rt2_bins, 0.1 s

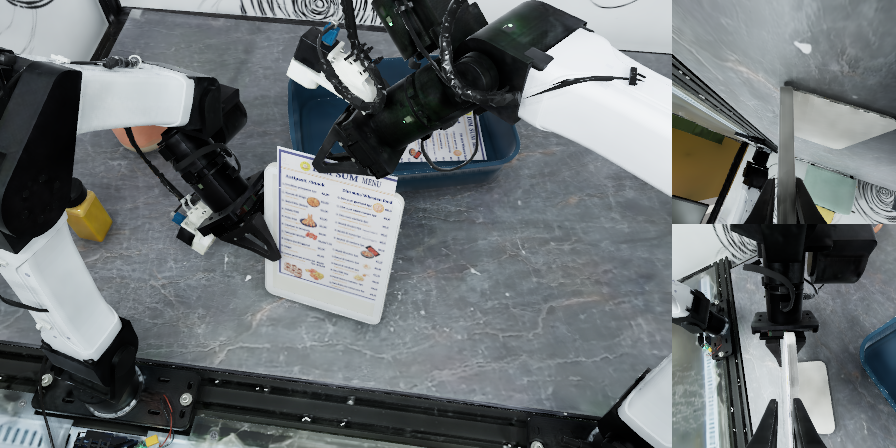R 224 67 246, -4 71 -71, 92 -24 -30, 13. L 194 136 84, -37 -62 -69, 93 -19 -32, 13. Camera -141 9 708, 52 7 -85, 13 -99 0

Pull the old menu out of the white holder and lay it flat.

0 129 128 128 128 128 127 255 128 128 128 127 128 128 255
